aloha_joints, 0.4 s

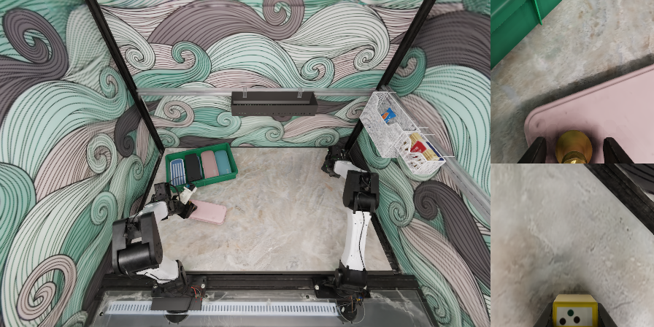R joints -8 138 101 -20 18 25, 567 -431 16, 49 -37 -79, -62 -79 -1, 29. L joints 15 88 39 -15 26 42, 325 316 50, 51 -32 -80, -54 -84 0, 48. Camera -128 50 895, 65 1 -76, 1 -100 -1
[0.269, 1.529, 0.686, -0.265, 0.461, 0.727, 0.52, -0.145, 2.405, 1.771, -0.343, 0.314, 0.443, 0.30]

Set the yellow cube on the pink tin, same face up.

[0.312, 1.335, 0.836, -0.566, 0.440, 0.659, 0.95, -0.085, 2.220, 1.719, -0.470, 0.295, 0.413, 0.00]
